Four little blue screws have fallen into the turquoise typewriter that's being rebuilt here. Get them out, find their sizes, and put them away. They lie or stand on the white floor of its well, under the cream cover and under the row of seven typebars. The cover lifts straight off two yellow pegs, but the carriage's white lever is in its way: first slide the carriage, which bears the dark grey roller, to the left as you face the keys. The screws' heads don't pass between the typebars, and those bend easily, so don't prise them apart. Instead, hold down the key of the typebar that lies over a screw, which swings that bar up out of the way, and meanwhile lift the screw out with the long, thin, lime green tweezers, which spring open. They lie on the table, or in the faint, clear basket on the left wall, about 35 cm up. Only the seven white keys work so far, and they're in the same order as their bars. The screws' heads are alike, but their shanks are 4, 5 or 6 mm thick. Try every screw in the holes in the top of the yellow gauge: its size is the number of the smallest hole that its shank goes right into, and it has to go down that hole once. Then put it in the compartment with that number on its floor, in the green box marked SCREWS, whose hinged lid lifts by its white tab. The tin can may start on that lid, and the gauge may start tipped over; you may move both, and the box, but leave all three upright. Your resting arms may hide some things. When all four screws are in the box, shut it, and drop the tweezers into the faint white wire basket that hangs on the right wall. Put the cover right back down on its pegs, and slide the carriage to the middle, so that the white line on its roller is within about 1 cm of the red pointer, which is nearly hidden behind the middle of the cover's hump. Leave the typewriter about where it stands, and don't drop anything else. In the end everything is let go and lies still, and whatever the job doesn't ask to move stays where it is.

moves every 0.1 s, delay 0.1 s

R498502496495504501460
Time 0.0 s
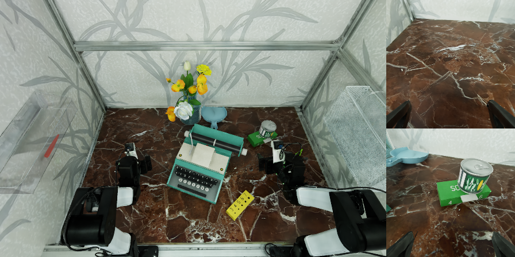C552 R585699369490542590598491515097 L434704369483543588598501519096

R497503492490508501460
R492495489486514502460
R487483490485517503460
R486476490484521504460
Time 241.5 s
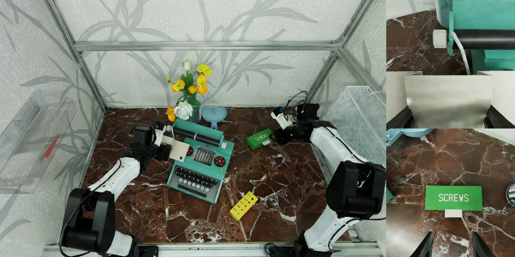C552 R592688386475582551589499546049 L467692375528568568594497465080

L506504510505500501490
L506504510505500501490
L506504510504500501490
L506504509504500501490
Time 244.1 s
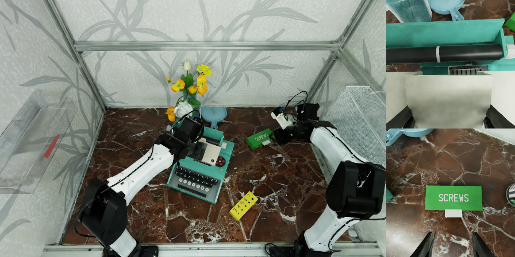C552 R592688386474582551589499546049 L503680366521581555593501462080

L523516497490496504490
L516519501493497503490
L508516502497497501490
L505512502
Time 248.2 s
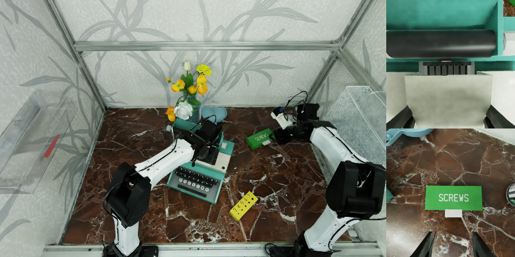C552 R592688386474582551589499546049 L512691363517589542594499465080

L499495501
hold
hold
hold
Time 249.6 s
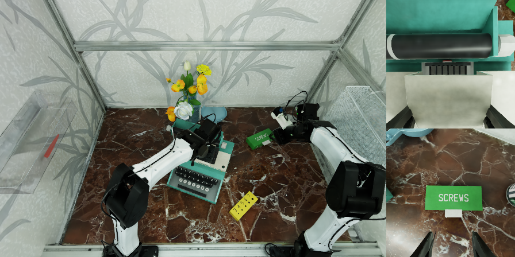C552 R592688386474582551589499546049 L511690363517589543593499464080

L496507500
L496507500
L497505500
L498502501
hold
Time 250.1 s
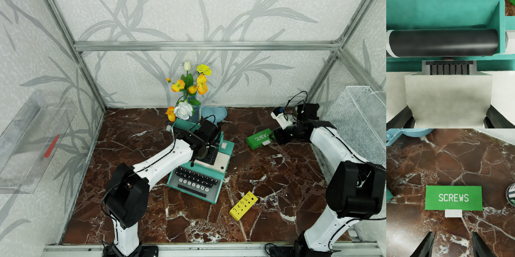C552 R592688386474582551589499546049 L511691363516589543593500464080

hold
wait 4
L500501499499499501490
L500503499
L500505499
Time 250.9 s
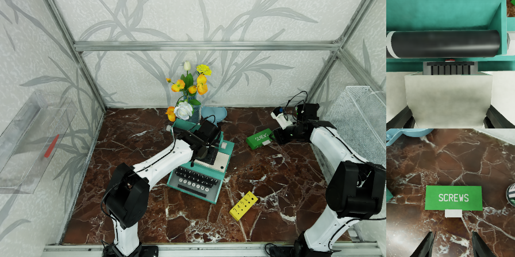C552 R592688386474582551589499546049 L510691363516589543593501464080

L500508499
L501509499
L501510499
L501508499
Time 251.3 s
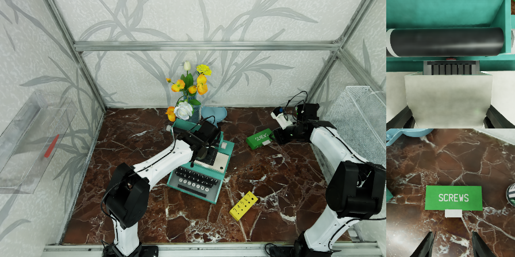C552 R592688386474582551589499546049 L510692363515589543594501465080

L502507499
L501506499
L501506500
L501506499
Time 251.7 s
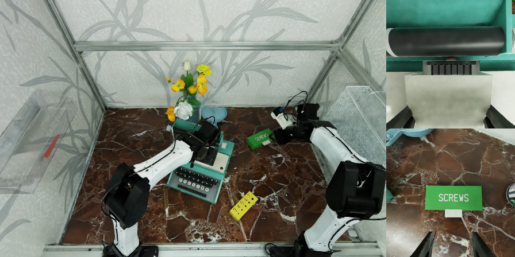C552 R592688386474582551589499546049 L510693363515589543594501465080

L501506499
L501506499
L501506500
L500505500
L500504500
L500504500
L500503500
L500503501
L500503501
L500503501
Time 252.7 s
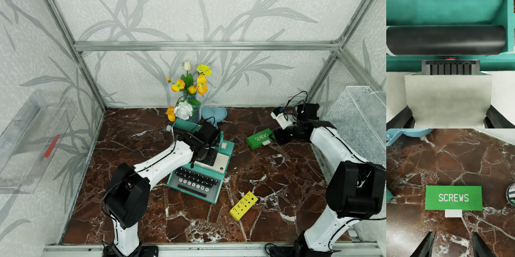C552 R592688386474582551589499546049 L510693363515589543594501465080

hold
hold
hold
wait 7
L500498501500500500517
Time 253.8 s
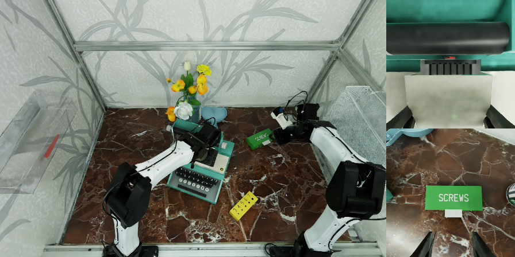C552 R592688386474582551589499546049 L510694363515589543594501465080

L500498501500500500517
L500498501500500500516
hold
L501500498
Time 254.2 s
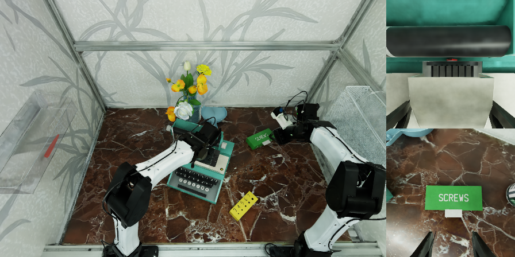C552 R592688386474582551589499546049 L510694363514589544594502466095

L501500497
L501500497
L501500497
L501500498
L501500498
L499496496
L498492493
L495483489499500500500
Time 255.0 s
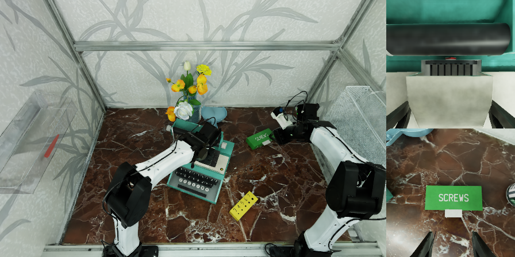C552 R592688386474582551589499546049 L510694363514589542594502465095

L494474485
L493456482502501499500
L493441480504502497500
L478444493509502495500
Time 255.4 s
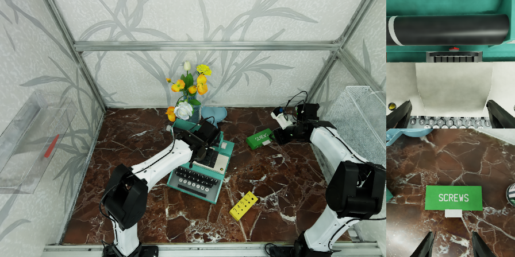C552 R592688386474582551589499546049 L508689360513590541594502465095

L463456504513503494500
L448476514515503494460
L440490523516503495460
L446497529519505494460
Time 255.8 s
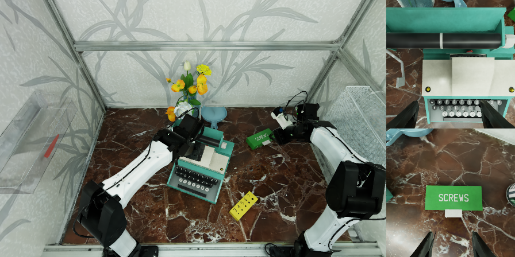C552 R592688386474582551589499546049 L494677361517585550594500467067

L452497532521507493460
L457500535523507492460
L460501537524507492471
L471510536522506494487
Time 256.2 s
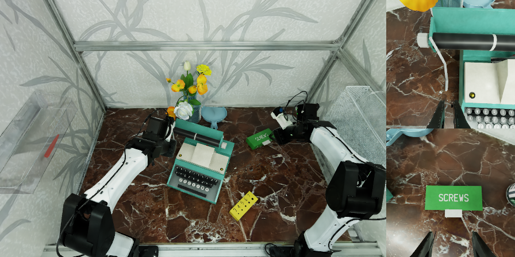C552 R592688386474582551589499546049 L473682370520577561595500469006

L479517535520506495500
L498517524515506497500
L511520512510505498500
L516512504507504498500
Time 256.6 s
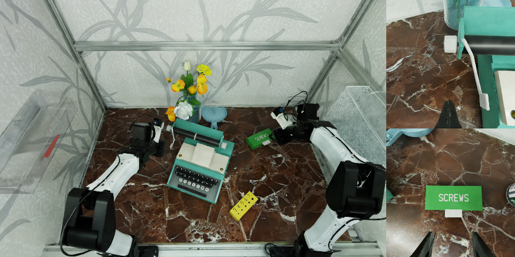C552 R592688386474582551589499546049 L464690377523569569595499469000

L515506501506504499500
L511502502505503499500
L507502501503502499500
L505503501
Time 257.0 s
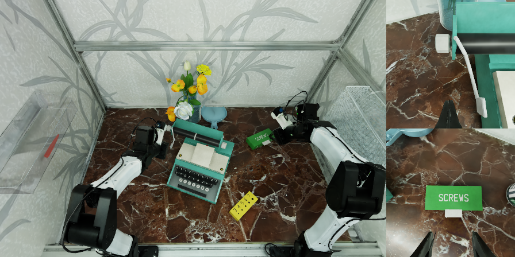C552 R592688386474582551589499546049 L467692378525566570594500466000

L505503500
L505503500
L505502500
L505502499
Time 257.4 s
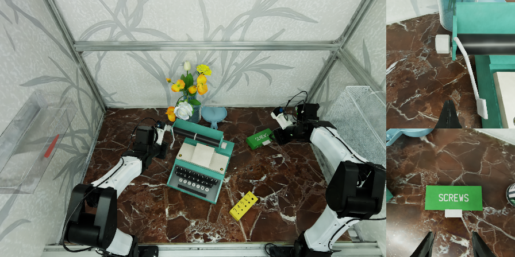C552 R592688386474582551589499546049 L467692378525566571594500466000

L504502499
L503501499
hold
hold
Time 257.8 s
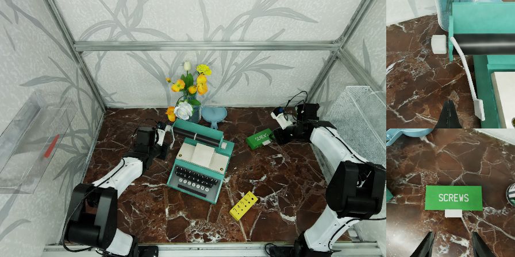C552 R592688386474582551589499546049 L468693378526565571594500465000

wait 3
L503500498
L507500497500499500500
L512500495
L514499494
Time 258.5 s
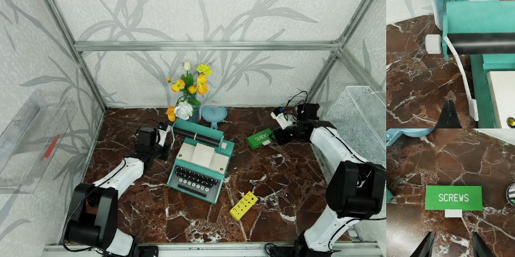C552 R592688386475582551589499546049 L471693377528565570593499464000

L516497494501496500500
L516495494502495500500
L520495493502496500500
L522494491502497500500
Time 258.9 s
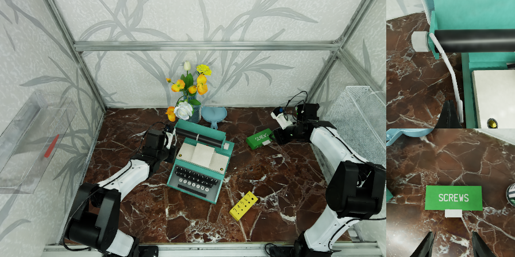C552 R592688386474582551589499546049 L477695374527566570593500464000

L522493491
L520493491
L515493493501498499500
L511492495
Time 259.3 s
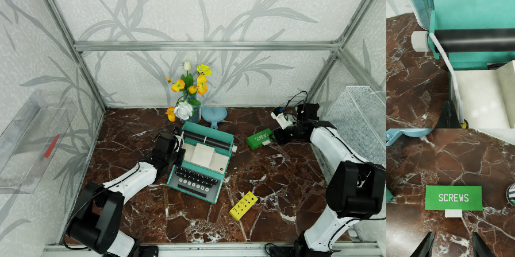C552 R592688386474582551589499546049 L485695371527566570593500464000

L506493498
L503493499
L501493500
L499493501
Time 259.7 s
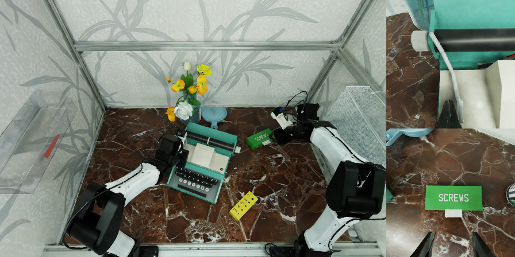C552 R592688386474582551589499546049 L488695370528566570593499464000

L499492501
L498493501
L499493501
L499493501
L499493501
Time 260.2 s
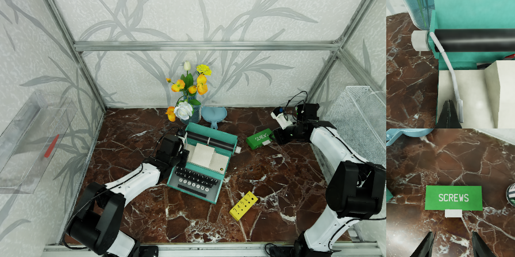C552 R592688386474582551589499546049 L488695370527566570593499464000

L499493501
L499493502
L499494503
L499495503
